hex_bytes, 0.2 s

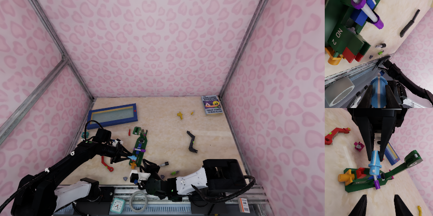R -119 754 236, -61 26 75, 41 -70 58, 40. L -200 757 282, 83 55 -3, 48 -70 52, 19. Camera 884, -1 77 64, 100 2 0

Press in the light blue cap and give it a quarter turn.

8048067FC80880280E9077DA80A8457D68017D8FFF
